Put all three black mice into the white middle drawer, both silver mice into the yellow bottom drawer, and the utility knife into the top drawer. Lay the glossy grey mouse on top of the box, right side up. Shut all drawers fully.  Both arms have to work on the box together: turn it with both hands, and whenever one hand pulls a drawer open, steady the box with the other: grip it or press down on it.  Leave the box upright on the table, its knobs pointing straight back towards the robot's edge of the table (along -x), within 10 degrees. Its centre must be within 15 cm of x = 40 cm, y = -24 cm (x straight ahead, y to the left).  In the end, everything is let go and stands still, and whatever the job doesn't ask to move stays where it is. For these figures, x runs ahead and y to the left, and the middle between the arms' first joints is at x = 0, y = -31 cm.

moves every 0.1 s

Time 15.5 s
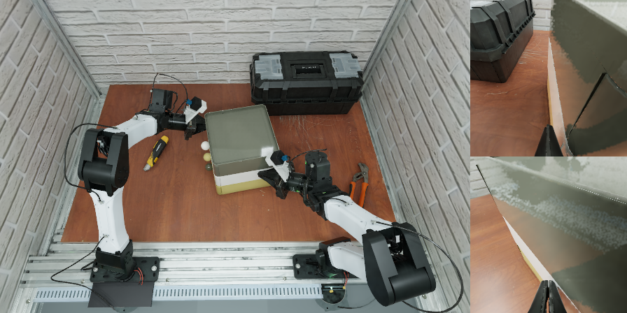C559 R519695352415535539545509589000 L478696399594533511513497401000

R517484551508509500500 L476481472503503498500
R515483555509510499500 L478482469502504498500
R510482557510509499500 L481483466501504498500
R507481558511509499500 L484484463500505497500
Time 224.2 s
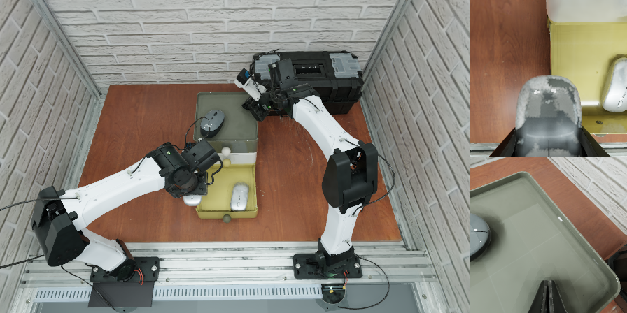C559 R506672402438566542554497584000 L470694339500597526600499503055

R492512490494496501500 L551511518506477501500
R493511491494497501500 L533516515506480501500
R492512491494497501500 L521516514506484500500
R492512490494496501500 L507507511506489500500
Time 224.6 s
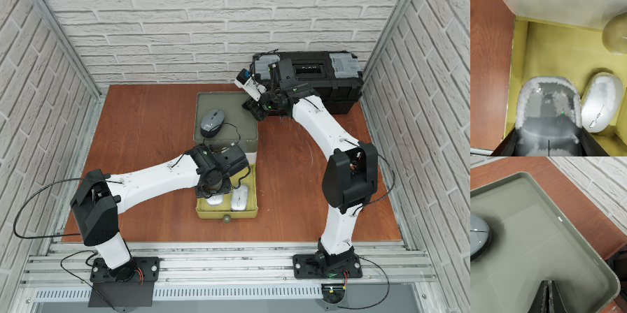C559 R506672402438566542554497584000 L482701341495597525598500518055

R492512490494496501500 L502499511506493500500
R492512490494497501500 L500496510506496501500
R491512490494496501500 L499495509505497501500
R492512490494496501500 L498495509505498502500
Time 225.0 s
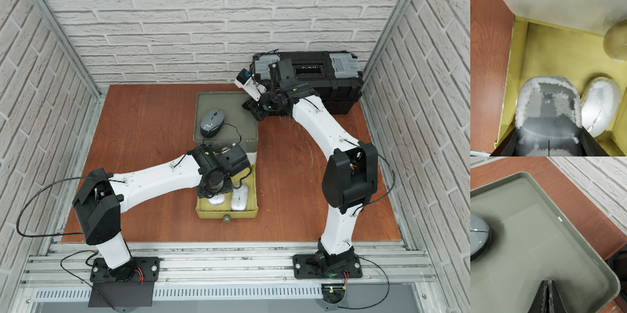C559 R506672402438566542554497584000 L483702342495596526598499521055

R492512491494497501500 L498495508505498502500
R492512490494497501500 L499496507504498502500
R492512490494496501500 L498498504503499501500
R493511491494497501500 L498500502
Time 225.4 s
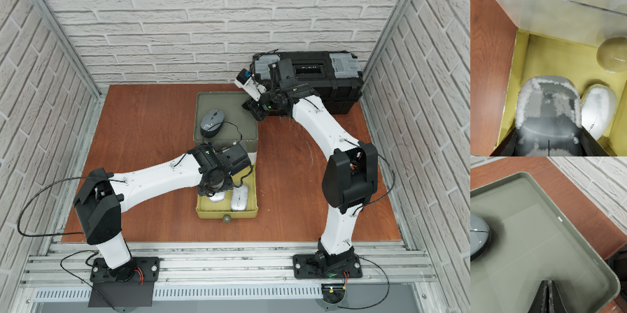C559 R506672402438566542554497584000 L482701344494595530597499523055

R492512490494497501500 L498500500
R492512490494496501500
R492512490494496501500
R492512490494497501500
R492512490494496501500
R492512490494496501500
R492512490494497501500
R492512490494497501500
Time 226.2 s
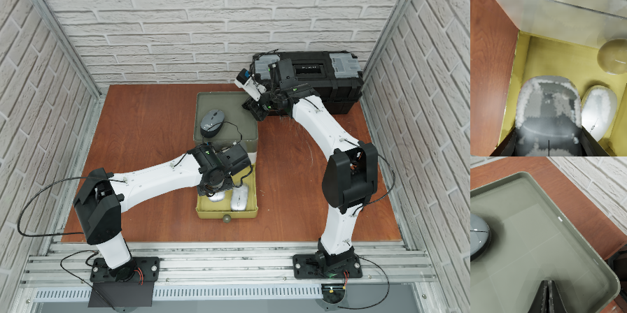C559 R506672402438566542554497584000 L482701344493595530597500523055

R492512490494497501500 L499510498
R493512491494497501500 L499518498
R492512491494497501500 L499528498
R492512490494497501500 L501531500
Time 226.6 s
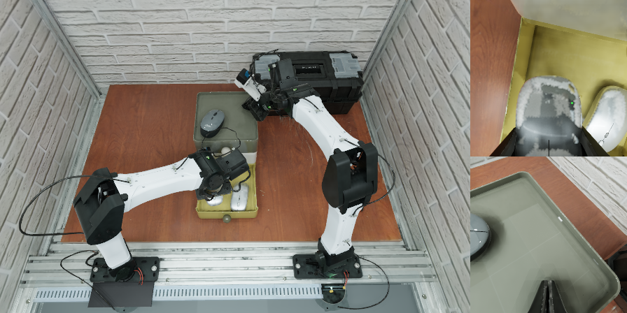C559 R506672402438566542554497584000 L480707343492595529597502523055

R492512490494496501500 L504531501
R493512491494497501500 L506530502
R492512491494497501500 L507528503
R492512490494496501500 L507526504
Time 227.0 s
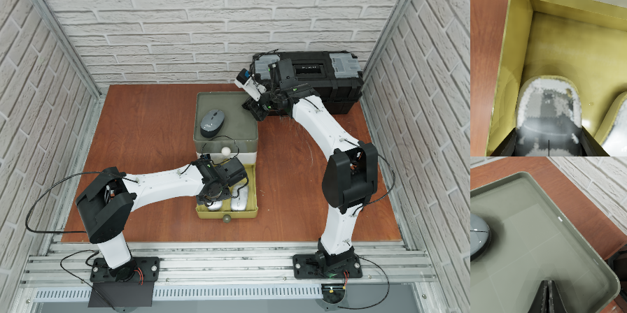C559 R506672402438566542554497584000 L480716342492595530597501523055

R492512490494496501500 L506520503
R492512490494497501500 L505516503
R492512490494496501500 L504510502
R492512490494496501500 L503507501
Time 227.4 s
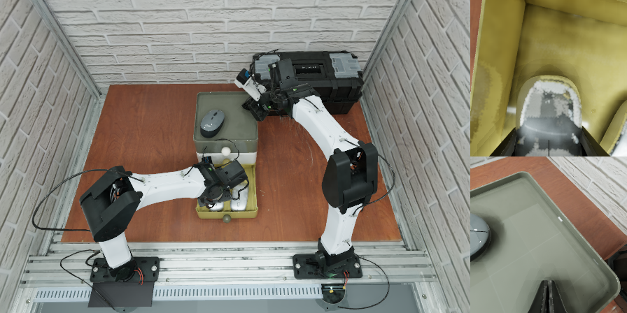C559 R506672402438566542554497584000 L481719343494595531597499523055

R492511490494497501500 L502506500
R492512490494497501500 L501506500
R492511490494496501500 L500506500
R492512491494497501500 L500506499
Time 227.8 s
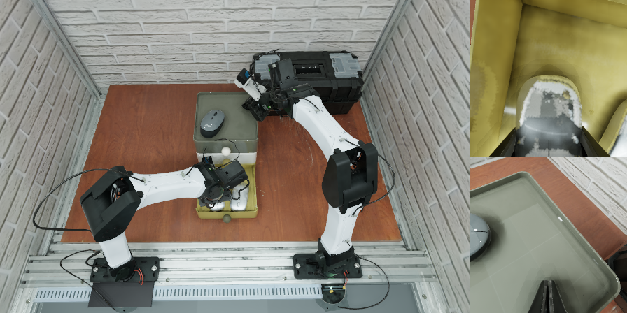C559 R506672402438566542554497584000 L481720343494595531597499523055

R492512490494496501500 L500505499
R492512490494496501500 L500503499
R492511490494497501500
R492512490494496501500
R492512490494496501500
R492512490494497501500
R492512490494497501500
R492511490494496501500 L500499500
R492512491494497501500 L500497501
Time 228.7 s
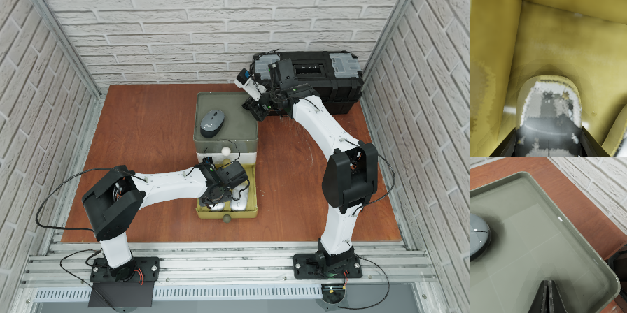C559 R506672402438566542554497584000 L481720343494595530597499523055

R492512490494496501500 L500497501499500500514
R492512490494496501500 L500497501499501500510
R492511490494497501500 L501497500499501500506
R492512490494496501500 L501497500
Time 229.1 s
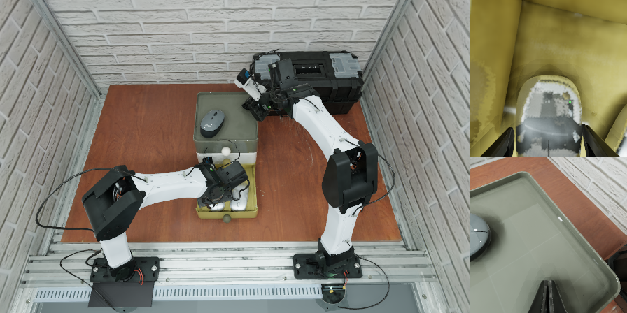C559 R506672402438566542554497584000 L481720343494595530597499523066

R492512490494496501500 L501497500
R492512490494497501500 L501497500
R491511490494496501500 L501486500
R492511490494496501500 L501475501
R492512491494497501500 L501454501
R492512490494497501500 L499438500
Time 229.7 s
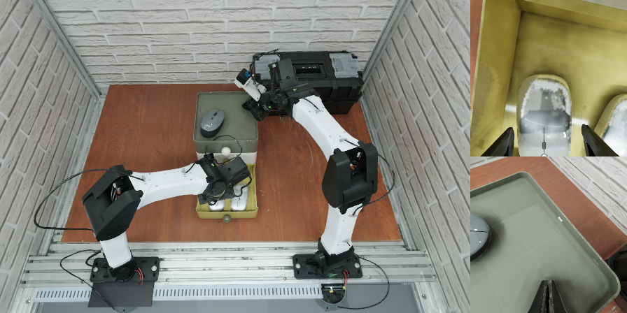C559 R506672402438566542554497584000 L483714344493595529598500522066

R492512490494496501500 L501435484507503500495
R492512491494497501500 L502440468514507501495
R492512490494497501500 L505466447520509504494
R492512490494496501500 L510487439524509505500
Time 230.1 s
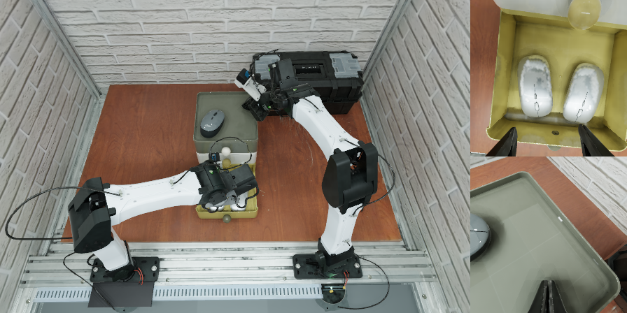C559 R506672402438566542554497584000 L488699332498591541599498510059

R493512491494497501500 L509515447526506505500
R492511491494497501500 L510528458528504503500
R491512490494496501500 L509536486525501499500
R492511490494496501500 L507540508520498497500
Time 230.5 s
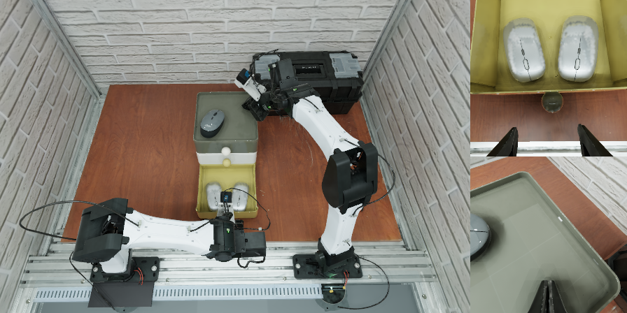C559 R506672402438566542554497584000 L491710315497581558600506498059

R492512490494497501500 L505529529516496494500
R492512490494497501500 L507518537514497493500
R492512490494496501500 L508505547519499493500
R493512491494497501500 L506498554524500495500
